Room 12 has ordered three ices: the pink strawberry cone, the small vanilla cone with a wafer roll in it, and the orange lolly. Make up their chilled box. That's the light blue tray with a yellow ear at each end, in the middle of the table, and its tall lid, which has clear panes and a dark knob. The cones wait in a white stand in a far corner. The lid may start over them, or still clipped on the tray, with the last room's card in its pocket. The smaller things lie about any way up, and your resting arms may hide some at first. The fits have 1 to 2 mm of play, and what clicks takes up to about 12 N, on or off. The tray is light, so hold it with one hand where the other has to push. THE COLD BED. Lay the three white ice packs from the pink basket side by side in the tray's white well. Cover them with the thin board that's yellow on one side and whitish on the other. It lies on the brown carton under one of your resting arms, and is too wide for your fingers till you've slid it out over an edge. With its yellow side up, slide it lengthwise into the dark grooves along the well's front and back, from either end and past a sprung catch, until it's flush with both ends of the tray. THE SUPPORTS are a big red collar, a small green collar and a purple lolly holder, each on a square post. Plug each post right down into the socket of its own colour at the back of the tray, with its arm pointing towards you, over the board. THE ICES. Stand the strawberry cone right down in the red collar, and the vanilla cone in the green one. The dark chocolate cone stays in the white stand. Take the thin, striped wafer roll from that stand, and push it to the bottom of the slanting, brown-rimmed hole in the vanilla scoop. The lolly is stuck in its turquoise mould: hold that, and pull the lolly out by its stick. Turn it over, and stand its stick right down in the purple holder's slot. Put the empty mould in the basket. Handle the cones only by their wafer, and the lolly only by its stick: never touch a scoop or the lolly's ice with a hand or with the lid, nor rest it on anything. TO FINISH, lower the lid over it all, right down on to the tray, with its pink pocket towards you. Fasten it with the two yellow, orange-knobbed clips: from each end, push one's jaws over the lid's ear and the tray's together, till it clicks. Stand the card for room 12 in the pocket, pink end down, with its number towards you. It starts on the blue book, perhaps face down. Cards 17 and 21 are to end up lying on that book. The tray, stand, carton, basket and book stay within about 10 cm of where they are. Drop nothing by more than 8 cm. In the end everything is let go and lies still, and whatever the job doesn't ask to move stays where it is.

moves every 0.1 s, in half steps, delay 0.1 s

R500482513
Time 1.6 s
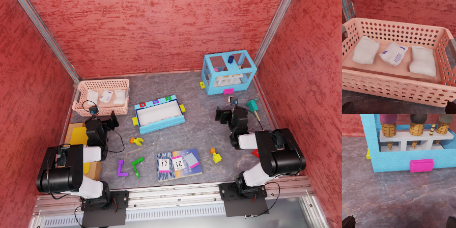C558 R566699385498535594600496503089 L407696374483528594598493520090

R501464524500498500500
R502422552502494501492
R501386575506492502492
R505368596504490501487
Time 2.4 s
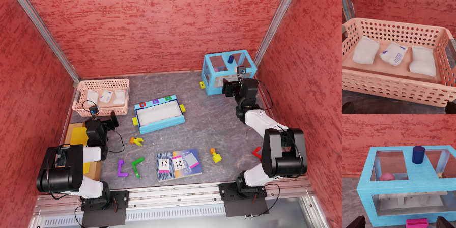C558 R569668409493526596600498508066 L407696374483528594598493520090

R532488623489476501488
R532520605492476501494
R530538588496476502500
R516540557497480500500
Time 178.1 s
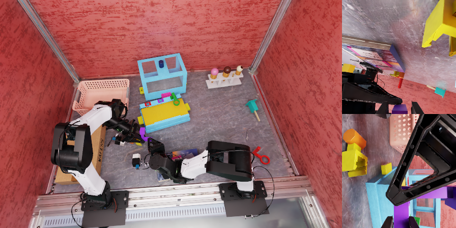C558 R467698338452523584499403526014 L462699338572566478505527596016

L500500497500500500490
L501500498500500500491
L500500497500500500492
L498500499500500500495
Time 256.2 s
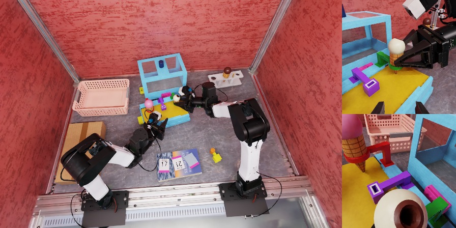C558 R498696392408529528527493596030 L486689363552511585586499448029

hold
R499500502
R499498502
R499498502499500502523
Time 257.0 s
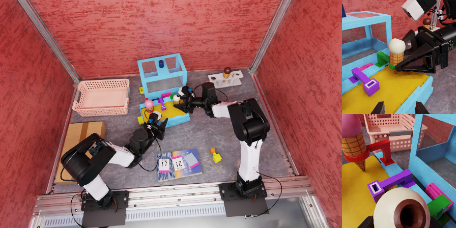C558 R498697392409530527527496596051 L486689363552511585586499448029

R500490503
R500472503
R502452501
R507430501504502501500
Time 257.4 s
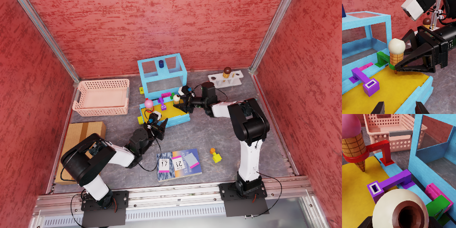C558 R498696392409530527527496596051 L486689363552511585586499448029

R517408498504504501500
R536410493503510500500
R554424490501516498500
R587448487495526493495
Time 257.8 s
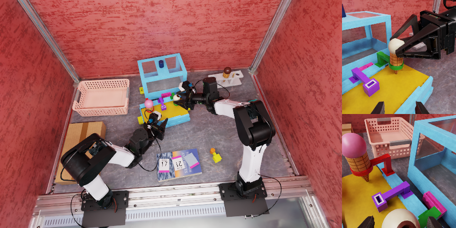C558 R499684391409529530529494595051 L486689363552511585586499448029

R612470485489534488495
R641482493483544486491
R656484500482548483494
R667496516481550482491
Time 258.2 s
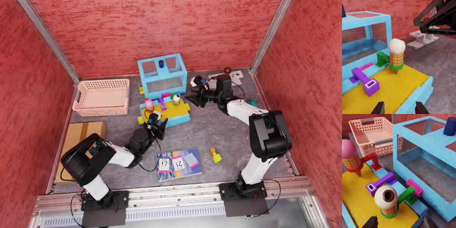C558 R519677392418535546548497588042 L486689363552511585586499448029

R666508526478550483494
R661522539477546484491
R654518551480544484494
R647518569482540483492
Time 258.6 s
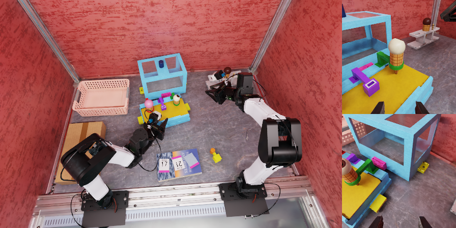C558 R542678398434545560568501574032 L486689363552511585586499448029

R642534575480538484495
R634550582478538485495
R632554585478536485500
R622552587480534487500
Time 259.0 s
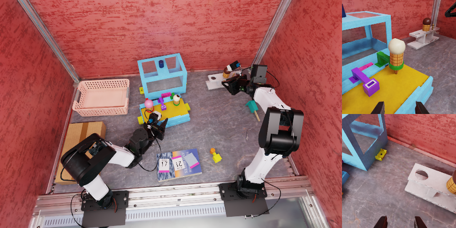C558 R567682415453556569583502555024 L486689363552511585586499448029

R615548590483534489500
R595542576485528490500
R580540564485526493500
R559532542488520496500
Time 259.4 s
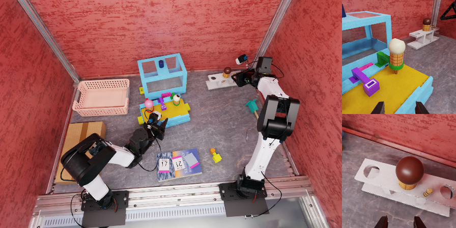C558 R581688429465561571590500544024 L486689363552511585586499448029

R547526527490516497500
R531518509493510499500
R523510503494508501500
R517506498496504502500
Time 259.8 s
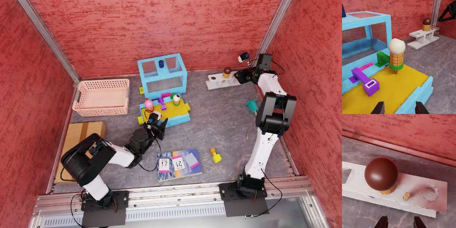C558 R586691434471565570593500538024 L486689363552511585586499448029

R514504498
R514504498
R514508498
R511506499
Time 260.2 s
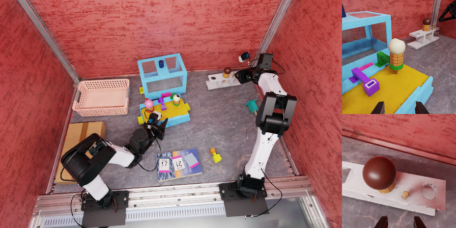C558 R587691434472565570593500537024 L486689363552511585586499448029

R506504499
hold
R497496500
R497496500
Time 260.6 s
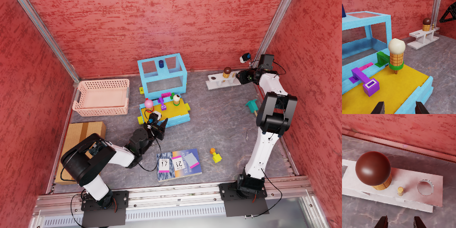C558 R588692434472566570593501536024 L486689363552511585586499448029

R497496500
R497496500
R497496500
R497496500
R497496500
R497496500
hold
R490506515
R482514529
R480524538502502501500
R480536535
R482536529
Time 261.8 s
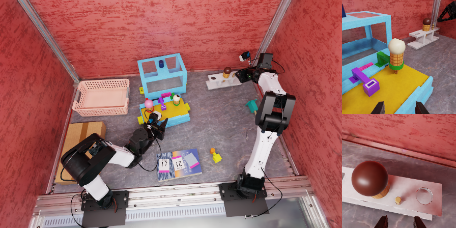C558 R587694438471565570593502536024 L486689363552511585586499448029

R490526525
R497516523
R500512523
R497514520
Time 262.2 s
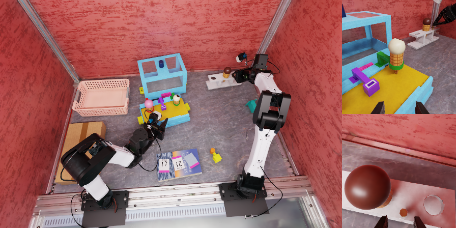C558 R585697440471565570593503536024 L486689363552511585586499448029

R495518519
R493522518
R495520519
R496516515
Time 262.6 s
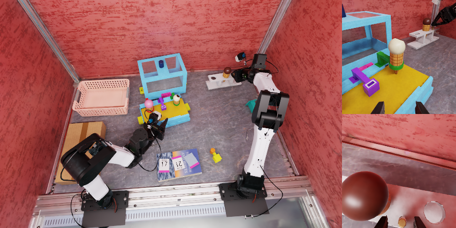C558 R585699442471565570593503536024 L486689363552511585586499448029

R498512512
R499510507
R499508507
R499510507
R499510507
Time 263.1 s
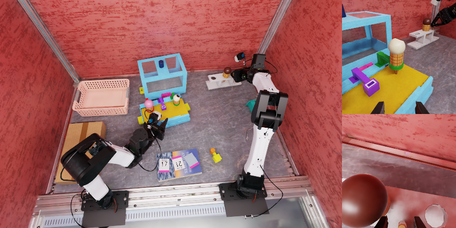C558 R585699443471565570593503536024 L486689363552511585586499448029

R499510507
R499506504
hold
R502496501
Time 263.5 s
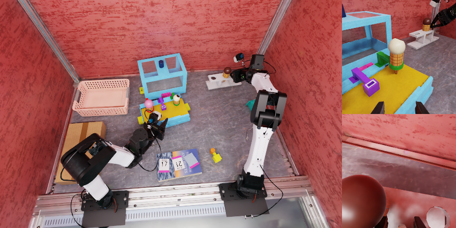C558 R584701444472566570594502535024 L486689363552511585586499448029

R502496501
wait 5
R501498498500500500495
R501500498500500500495
R500498500500500500490
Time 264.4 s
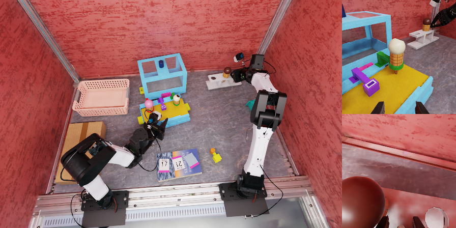C558 R584700444473565571594501535020 L486689363552511585586499448029

R500500500500500500490
R500498500500500500492
R500500500500500500494
R500498500500500500495
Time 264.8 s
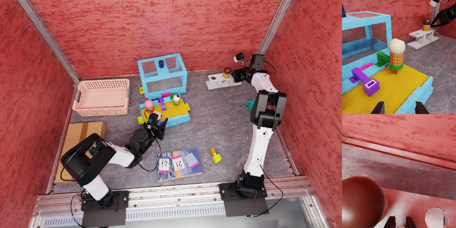C558 R584700444473565571594501535009 L486689363552511585586499448029

R498500499499500502495
R501500498500500500495
R501500498500500500495
R500488497499500502505
R500476497
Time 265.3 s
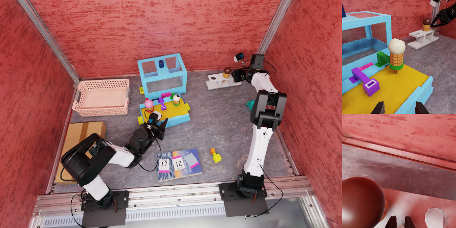C558 R584700444473565571594501535007 L486689363552511585586499448029

R500462497
R500456497
R498452496
R499450494
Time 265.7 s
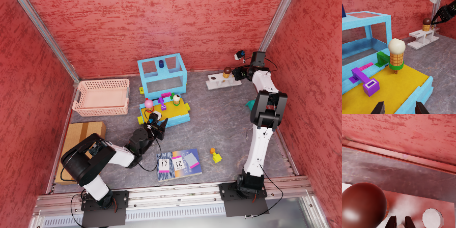C558 R584695444473566570594502535008 L486689363552511585586499448029

R502448488
R505446478
R502438450
R496420428503496502500
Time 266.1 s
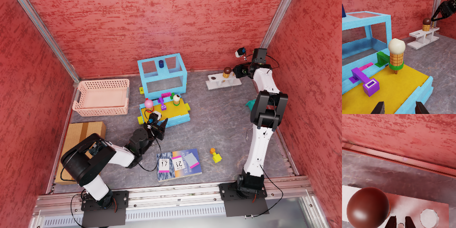C558 R584693443472567569594502535008 L486689363552511585586499448029

R483396397506492505500
R475380380509488507500
R449382378511480512500
R425394379510474513500
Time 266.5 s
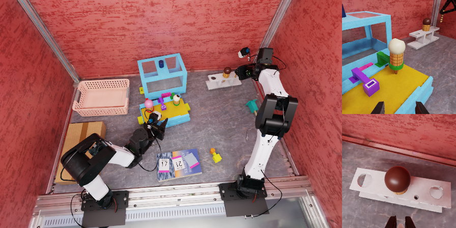C558 R581677427468564570593505537008 L486689363552511585586499448029

R395416388508466519500
R376436396505462522500
R348456409503456528500
R334466419502452530500
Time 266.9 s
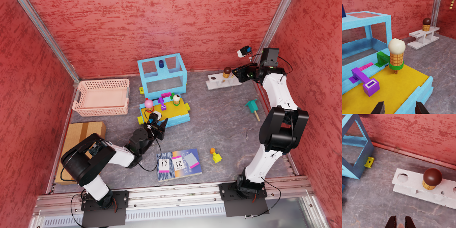C558 R565665412452557567585510552008 L486689363552511585586499448029

R332476432502452532500
R334480442504452534500
R336490449504450537500
R337494451504450537500
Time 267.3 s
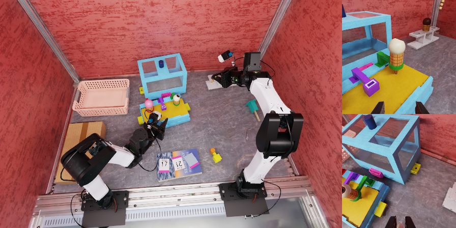C558 R538664404430549551567523570008 L486689363552511585586499448029

R346502456504448537500
R353518459501448534500
R384540466498456529500
R411552470495466522500
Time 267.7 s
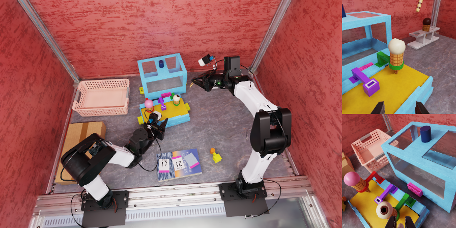C558 R516664399414537534546529584008 L486689363552511585586499448029

R445546476498480516500
R467534484501490508500
R483520489502494507500
R492510491502496504500
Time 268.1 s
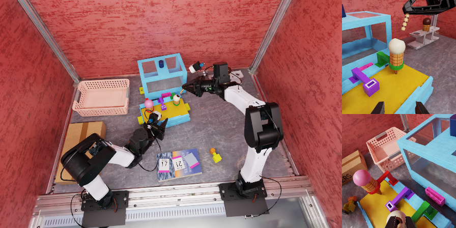C558 R507671396408531525535533588008 L486689363552511585586499448029

R495510491
R496516489
R497518488
R497518488494496501500
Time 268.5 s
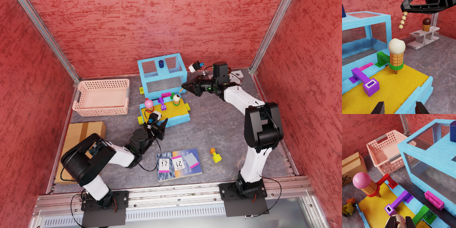C558 R507670397408530526535531588008 L486689363552511585586499448029

R497516488494496501500
R498508493
R498506496
R498504499
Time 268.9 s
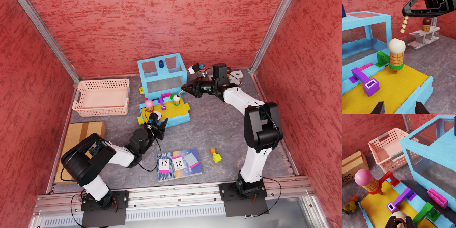C558 R506672395408530524533533588008 L486689363552511585586499448029

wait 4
R497504498500502500500
R495506493500506500500
R492510494
R493502499504506501500
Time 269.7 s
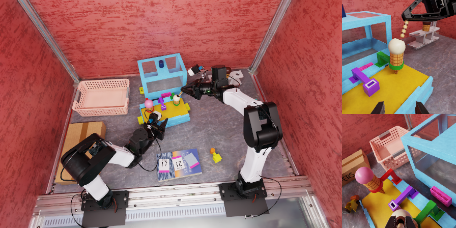C558 R505675394407530523533535588008 L486689363552511585586499448029

R498494506506506499500
R499494504503506500500
R498498503
R496502502
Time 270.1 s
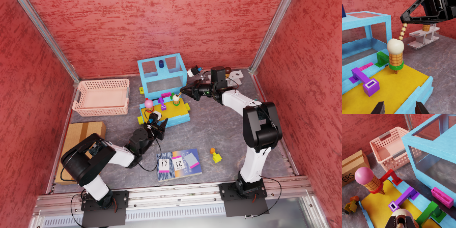C558 R505675394407529523533534588008 L486689363552511585586499448029

R496506502
R494512501501504496500
R494516501500506497500
R493520502498506496500
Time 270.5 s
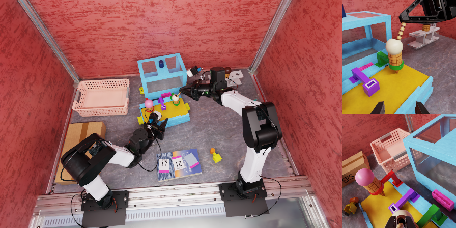C558 R504674394407527523532533589008 L486689363552511585586499448029

R496522502497506495500
R499522502494506495500
R502522501494506495500
R503524502492508494500
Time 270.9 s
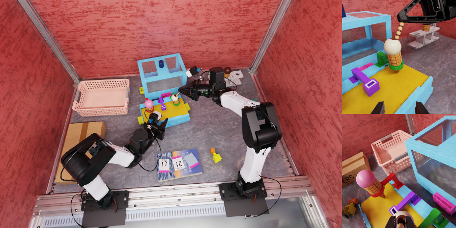C558 R503674393406526524531531590008 L486689363552511585586499448029

R503524502492508494500
R503524502492506494500
R503522502492506494500
R503522500492504494500
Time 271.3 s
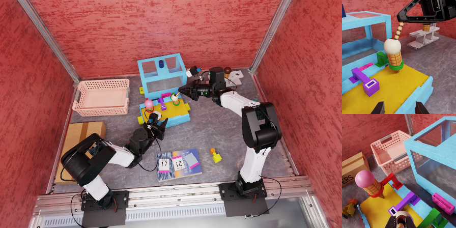C558 R503674394407526524532531589008 L486689363552511585586499448029

R503522500492504494500
R501520498493504497500
R501520498493504497500
R501520498493504497500
